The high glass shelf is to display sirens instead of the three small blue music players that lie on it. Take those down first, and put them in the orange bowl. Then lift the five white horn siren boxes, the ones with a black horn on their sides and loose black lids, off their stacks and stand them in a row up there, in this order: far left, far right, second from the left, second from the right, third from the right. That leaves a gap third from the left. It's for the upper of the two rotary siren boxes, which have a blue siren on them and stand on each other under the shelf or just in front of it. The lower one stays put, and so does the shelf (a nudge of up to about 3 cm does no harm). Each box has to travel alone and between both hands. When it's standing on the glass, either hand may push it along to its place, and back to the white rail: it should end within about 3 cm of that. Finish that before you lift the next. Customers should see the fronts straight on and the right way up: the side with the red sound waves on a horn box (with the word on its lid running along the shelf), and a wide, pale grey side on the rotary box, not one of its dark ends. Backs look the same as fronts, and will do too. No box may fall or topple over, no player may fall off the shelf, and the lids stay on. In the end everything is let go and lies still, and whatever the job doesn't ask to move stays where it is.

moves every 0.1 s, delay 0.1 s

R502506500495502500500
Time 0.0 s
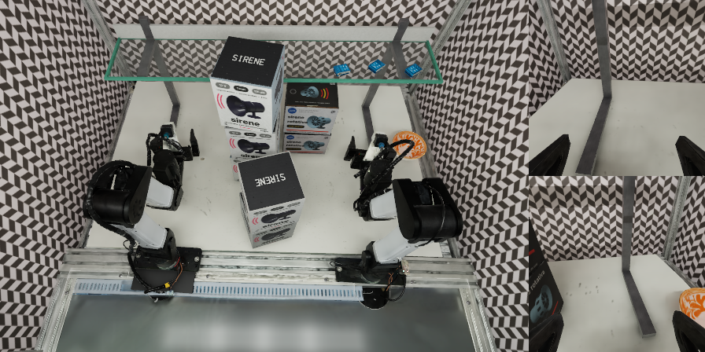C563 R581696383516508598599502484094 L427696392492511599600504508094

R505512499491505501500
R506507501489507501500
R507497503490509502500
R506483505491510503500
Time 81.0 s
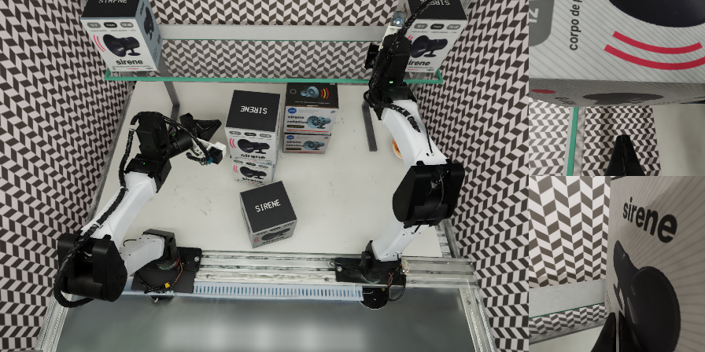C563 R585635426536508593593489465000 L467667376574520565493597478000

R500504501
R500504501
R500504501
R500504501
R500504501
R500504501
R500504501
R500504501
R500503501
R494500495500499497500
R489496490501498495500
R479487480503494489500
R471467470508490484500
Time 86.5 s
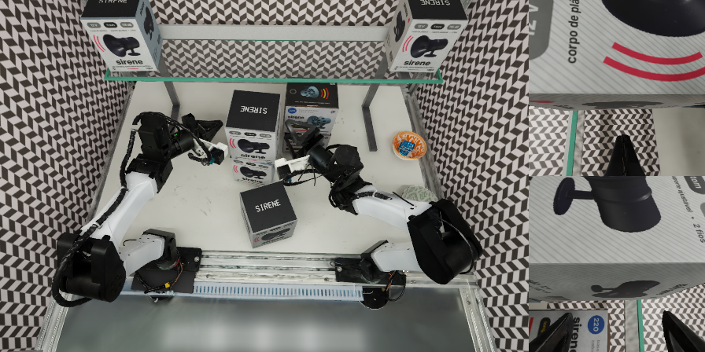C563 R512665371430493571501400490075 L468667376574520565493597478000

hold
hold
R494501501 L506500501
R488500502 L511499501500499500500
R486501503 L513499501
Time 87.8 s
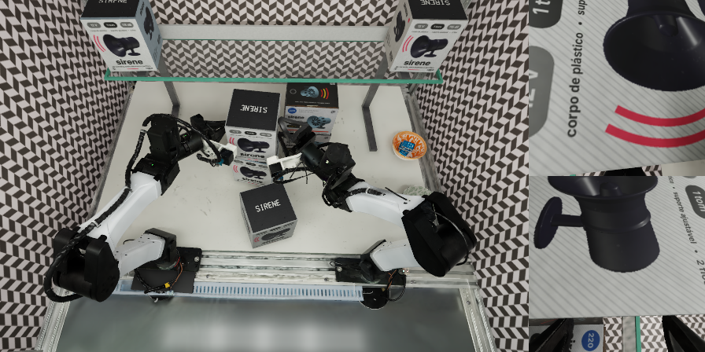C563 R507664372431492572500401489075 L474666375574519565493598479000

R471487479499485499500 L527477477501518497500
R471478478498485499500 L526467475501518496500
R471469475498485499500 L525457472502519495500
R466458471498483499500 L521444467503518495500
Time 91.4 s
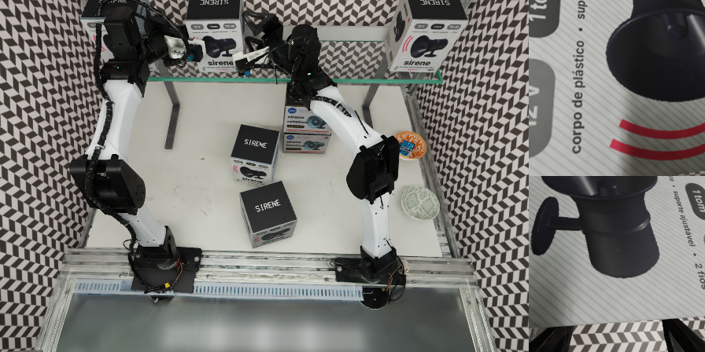C563 R485626422426491567501401488075 L450627422558517580498598481000

R503503492497498500500 L494504494
R502503496497498500500 L497503494
R502506498497499500500 L498502495
R501506498497499500500 L497502495
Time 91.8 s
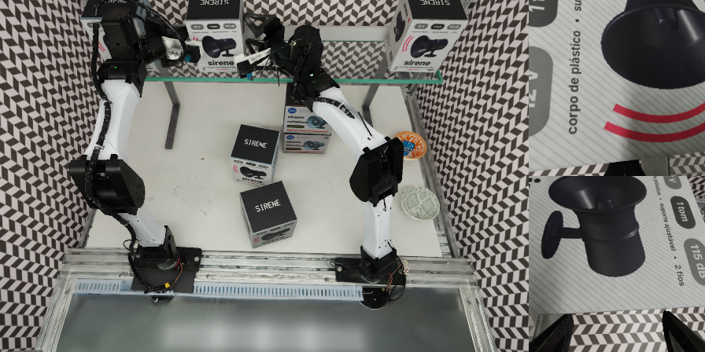C563 R485625421425491566502401488075 L449628422559518579498598480000

R501507498497499500500 L497502495
R501505499 L497501496
R501502499 L499500496
L500500497
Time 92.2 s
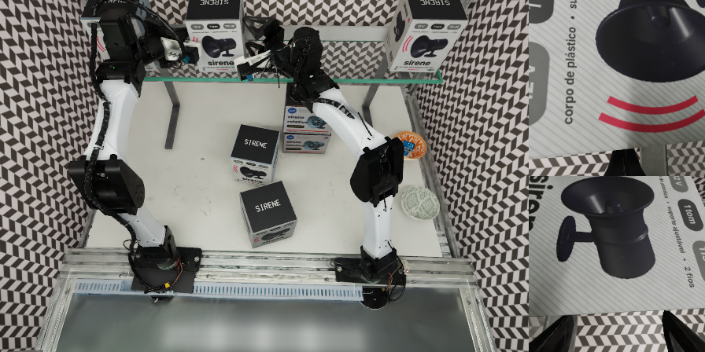C563 R485627420425492565502401490075 L448628421559519578497598479000

hold
hold
L500502501
R500502501 L500503501
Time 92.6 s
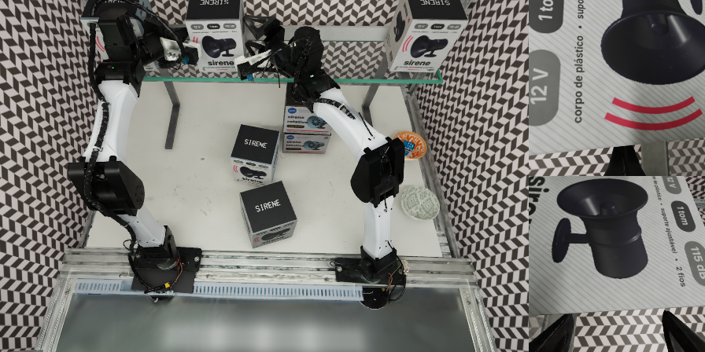C563 R485626420424492565502401490075 L449628420559519578496598480000

R500502501 L500503501
L500503501
L500502501
L500502501
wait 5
R501501495499499500500 L494498497498494495500
R503501489 L489496492495489491500
R507504478497497500500 L484491480494483486500
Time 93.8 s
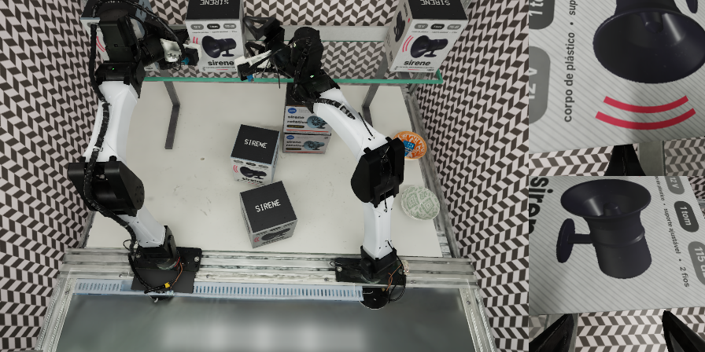C563 R486628419424494565501400492075 L448630420557521579499597475000

R511501470497496501500 L481482470495479483500
R513498464498495502500 L484478464496476480500
R512497462499495503500 L488476465497475479500
R510499464499494503500 L497480472498475477500
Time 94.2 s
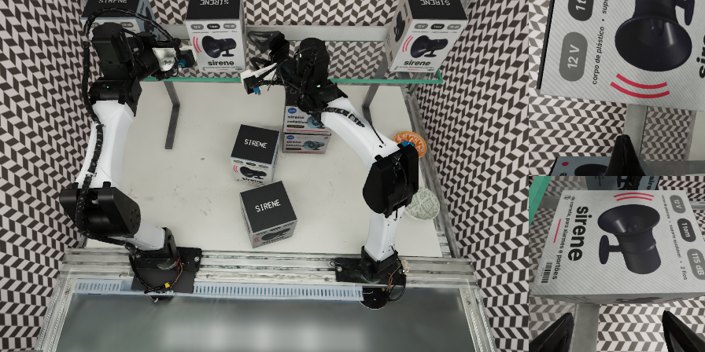C563 R490632409422500563499400499075 L443626408542518589519594472000

R509503466499494502500 L505485479498475476500
R507508468499493502500 L515490487498476475500
R507512468498492502500 L521491492498476474500
R507515468498492502500 L528491497500475472500
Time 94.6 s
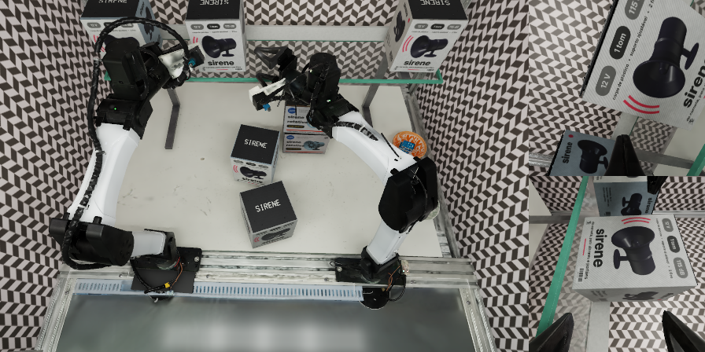C563 R493637398419503558499400504076 L452623400530515594542586473000

R508516469498491502500 L531491499501475471500
R508517469499490502500 L536493502502474469500
R509519469499489502500 L540496507502474468500
R512523470498489501500 L546503513502474468500
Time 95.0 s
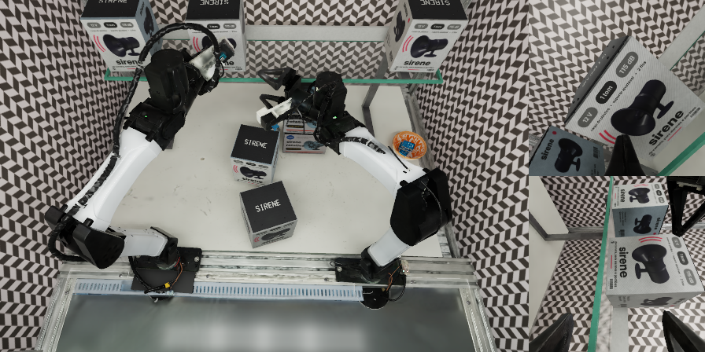C563 R496645387414506550498400509076 L470623397518512598566572479000

R514525470498489501500 L550502515503475468500
R514523471498489502500 L541498518506475469500
R512521472498489502500 L532497520508476469500
R511518474499489502500 L519499526508476470500
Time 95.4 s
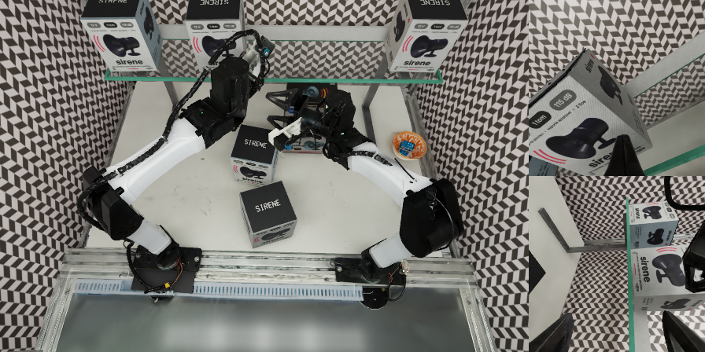C563 R501656378410509542496401515076 L489628402503511599583555492000

R511516474499489502500 L512501530509477471500
R512517474499489503500 L506506539509477472500
R513518474499490502500 L502513545509478474500
R512516477499491502500 L496516546508480478500
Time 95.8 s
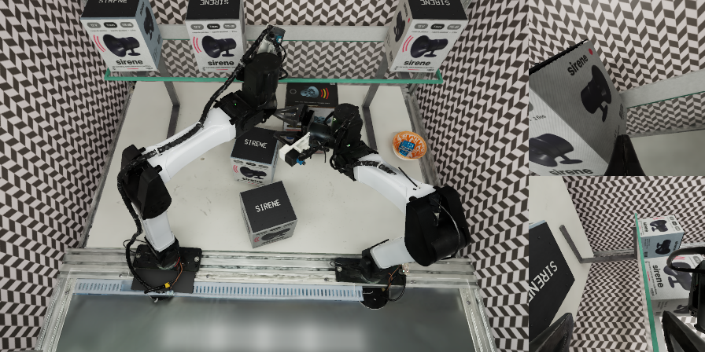C563 R505663370406510533496402518076 L494631413484507599593534512000

R511513479499491502500 L490517545508482481500
R508510482500492502500 L485511535507486485500
R507510483501492502500 L486505526507489487500
R507515479500492502500 L480500515506492491500
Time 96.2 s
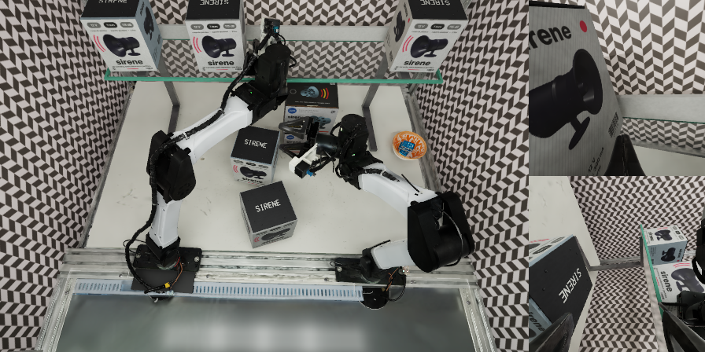C563 R509668365404510527496402520076 L490637426470506595594521528000

R509521476500492502500 L473497510505493493500
R511528472499491501500 L469499507503495496500
R512530471498491501500 L467500503502497498500
R513532469499490501500 L466493500503498498500
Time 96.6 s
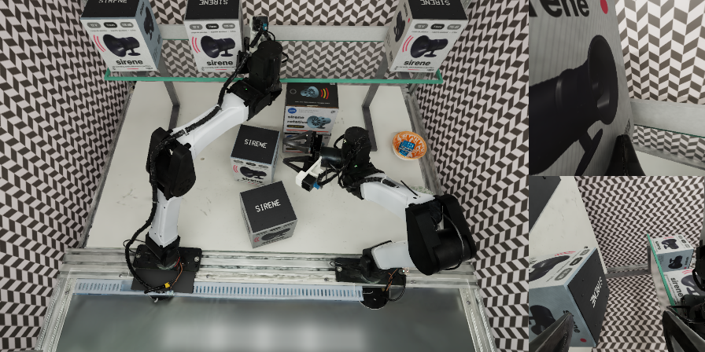C563 R512678357403510520494403524076 L484640429467507594593519532000

R513532468499490501500 L463485498504498497500
R513533466500490501500 L462483499504498496500
R512534466500490501500 L462485499504499497500
R512535466499490501500 L463489500503499498500
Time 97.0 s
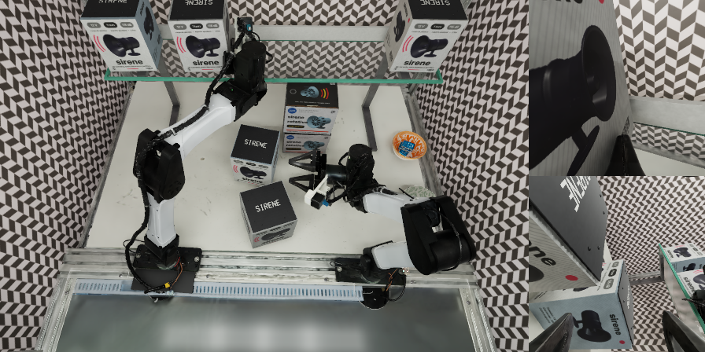C563 R517689346401511512493404527076 L473639429466507594593517533000

R511537466498491501500 L464491500503499498500
R511535468497492500500 L467491500503499498500
R510532469496493500500 L470491500503500499500
R508525476497494500500 L479491500503501499500
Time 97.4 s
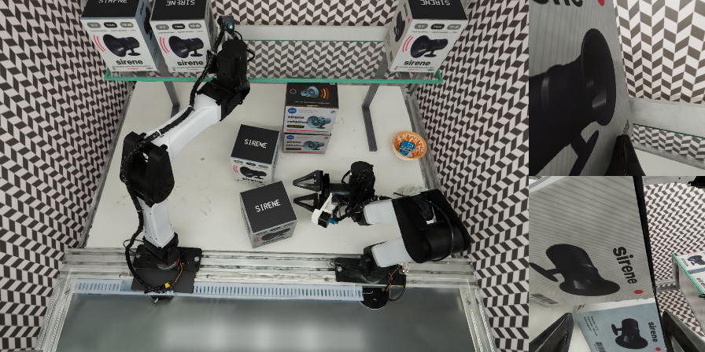C563 R520700336401512505490406533076 L463639430466507594593517533000

R507522480496495500500 L487492499503502499500
R504513487498496501500 L493492499
R502507492 L496492499
R501503495 L496492500
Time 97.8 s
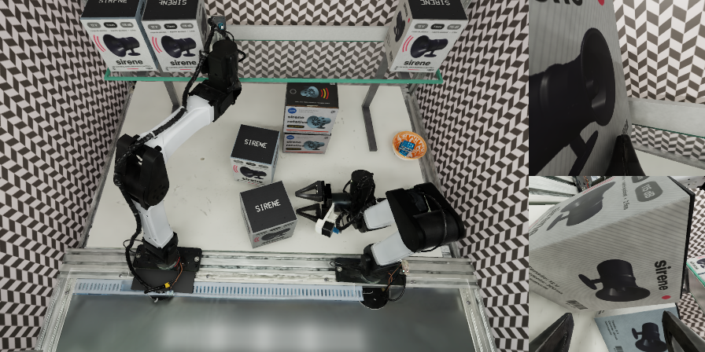C563 R522705332401512502489407535076 L461639430468507594594516531000

R501503496 L495491499
R501504496 L495492499
R501504496 L496493499
R501504497 L497495499
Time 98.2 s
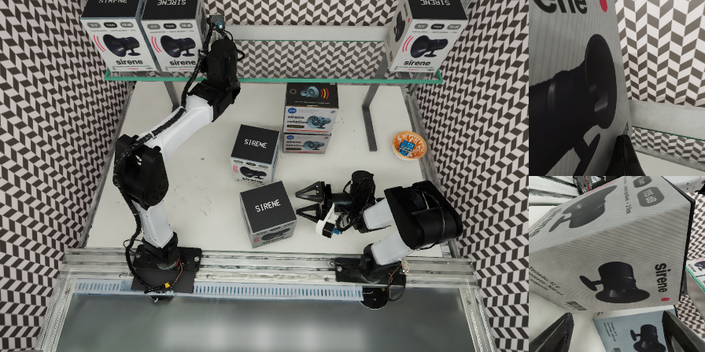C563 R522705331401511501490407534076 L460637430468505595594515531000

R501502498 L499498500
R500502499
hold
hold
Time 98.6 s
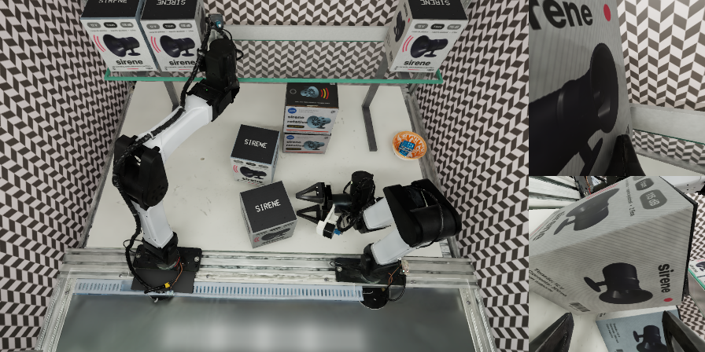C563 R522706331401511500490407535076 L460637430468505595594515531000

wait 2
L504502493498499501500
L508503486497499503500
R500500501 L513504470495502506500
R499500503 L517506456492505509500
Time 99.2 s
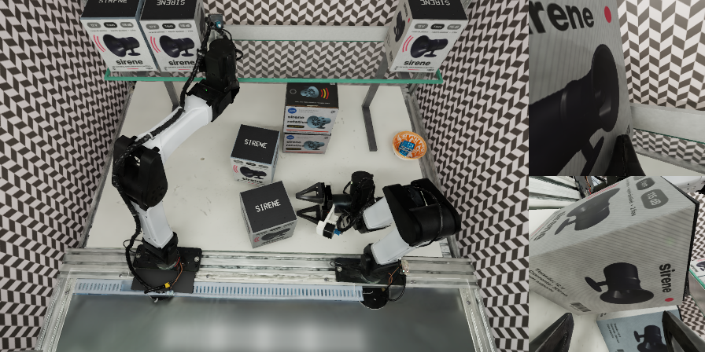C563 R522706331401511500490407535076 L460637427467505594593517532000

R498500504 L522509440489509513500
R498499505499499499500 L525510431488512515500
R498498507 L524518426487514518500
R497497508 L522525426486515520500
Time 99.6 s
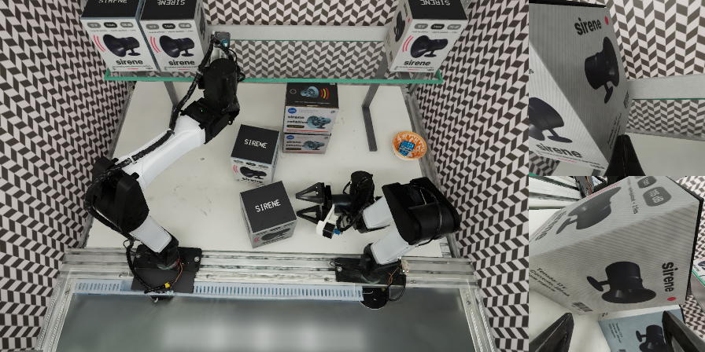C563 R522706332401512500489407536076 L465636405477509597594529520000

R497497505 L519532427486516521500
R497497505 L518537429487516523500
R497497505 L516541429488516524500
R497497505 L514543430489516525500
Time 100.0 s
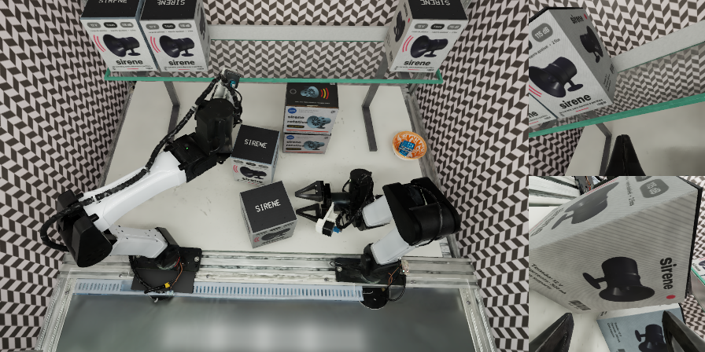C563 R521706333401512500489407536076 L470643380493514599589546500000

R497498504 L511545431490517525500
R497498504 L508547431491518526500
R497498505 L506550432493519526500
R497498505 L504552434495520527500
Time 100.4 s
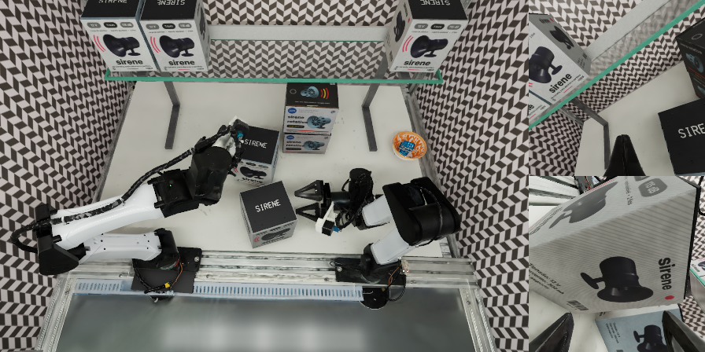C563 R521705333401512500489407535076 L474653356513520597575562477000

R497499504 L503556437498522527500
R498500503499500500500 L502557439500523526500
R498500503 L503558443502525526500
R498500503 L504557446503525525500
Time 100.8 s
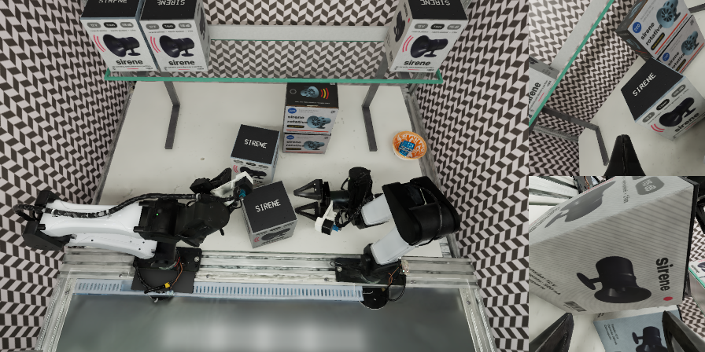C563 R521705333401512499489407536076 L477669333537526589549576457000

R499499501 L504560452504524525500
L505561455505523524500
R500499498502502500500 L504560467506518523500
R501500496 L505560476506514522500
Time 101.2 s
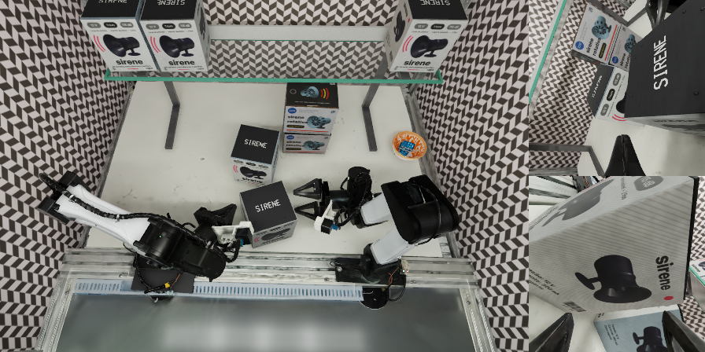C563 R520705334401512499489407536076 L479687317555533577516586451000

R502501493 L502555489505508519500
R503501492 L501550496503504517500
R502501492 L500538501502502513500
R502500493501501500500 L499529502502501511500
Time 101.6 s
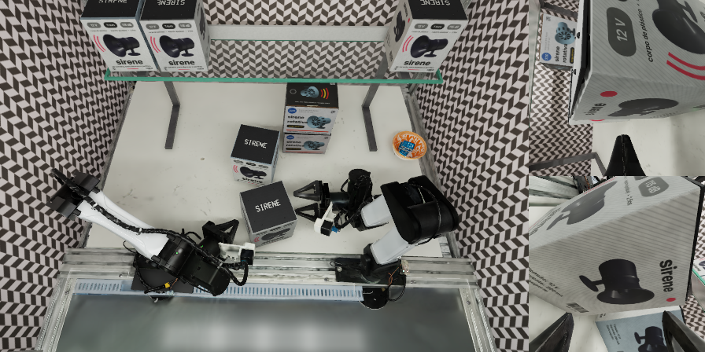C563 R521706332401512500489407536076 L479703315552539576497590456000

R502499495 L499518501501501507500
R501499496 L499512499501501506500
R501499497 L499508499501501504500
R501499497 L497508500501501505500
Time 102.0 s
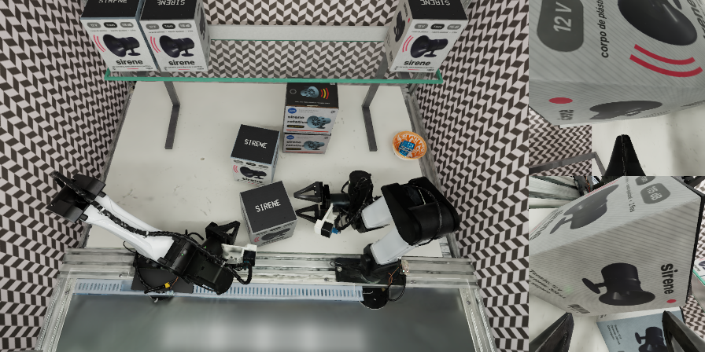C563 R521706332401512501489407536076 L479705316551540576495590456000

R501499497 L497508500501501505500
R501499498 L496508500501501505500
L496507500501500504500
L497505500501500503500
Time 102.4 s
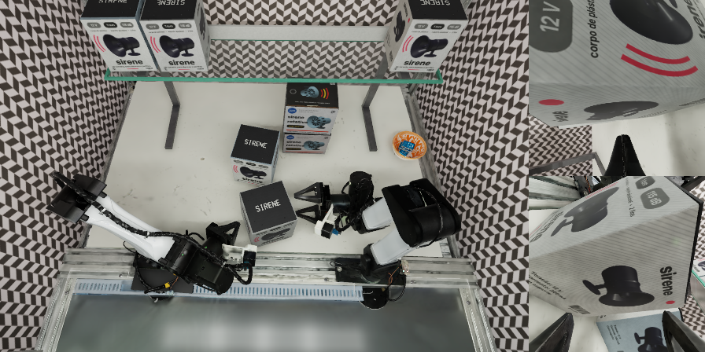C563 R521706331401512501489407536076 L479706316550541576493590457000

L498503500
hold
hold
hold
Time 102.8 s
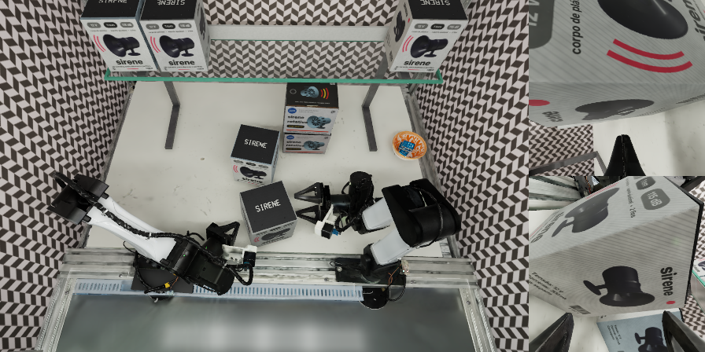C563 R521706331401512501489407536076 L479707316550541577492590457000

R494499500501501501500 L508499501
R488498499501502501500 L516498502500501499500
R485499498 L519498502
R487498500 L519497502
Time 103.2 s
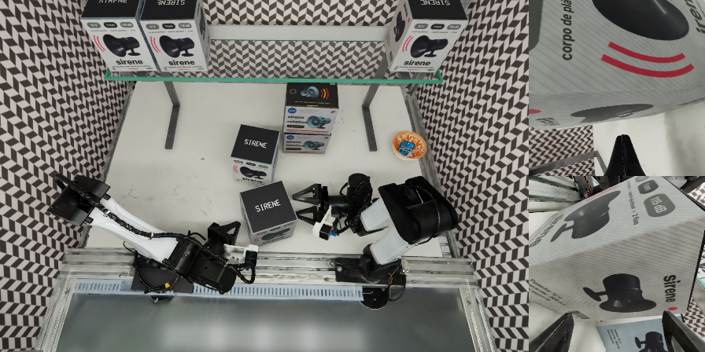C563 R518706329401512500489407535076 L480708317548541577491590457000

R490498500500501501500 L517497501
R491500498 L516497501500501498500
R492500493499497500500 L517493499498501495500
R493500490499495501500 L519489497497501492500
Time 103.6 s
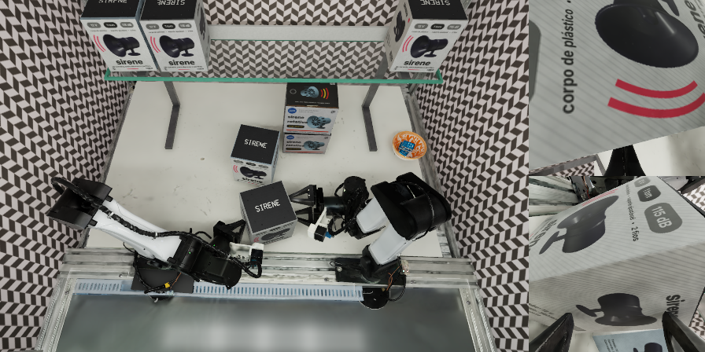C563 R516705329401511501490407534076 L483708318548541577490590458000

R493500486498492501500 L522483495496501488500
R492501481497490501500 L524479494496501485500
R493498481496490500500 L524474495497501485500
R493495481495490500500 L523469495497501485500
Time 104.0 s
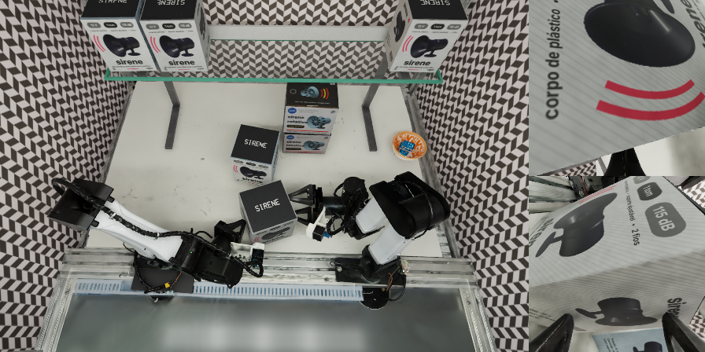C563 R515705330401511503491407535076 L483708318548542577489590458000

R494488480495490499500 L523463495497502484500
R494483480495490500500 L523456494497503483500
R495477482496491500500 L524449495497503482500
R495474486497492500500 L525444494497503482500
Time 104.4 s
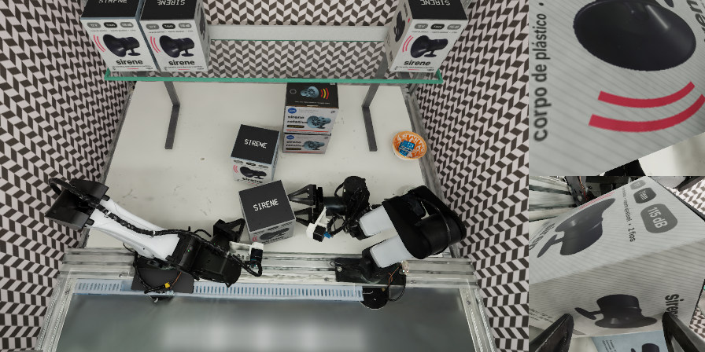C563 R515701327401512502489408537076 L483706318549542576487590459000

R495470489496493500500 L526439496498504482500
R496467491496494499500 L527436497498504481500
R497462493497495499500 L529431498498505481500
R499457495497496500500 L531427498497506480500
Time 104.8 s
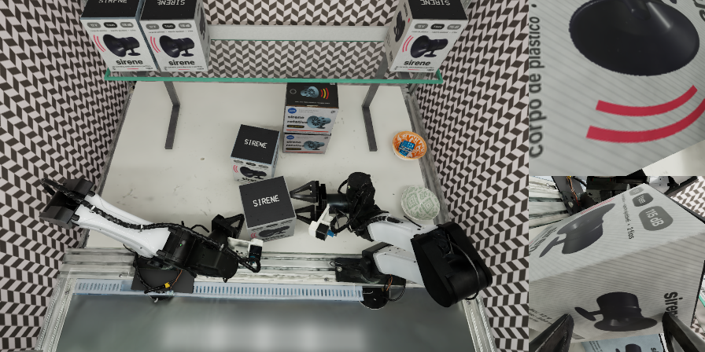C563 R516692327401513503489408537076 L483697320550539577486591462000

R501452497498497500500 L535421498497507480500
R503448498498498500500 L537417498497509479500
R504443499498499499500 L540411498498511479500
R505439500499500499500 L543408498498514479500
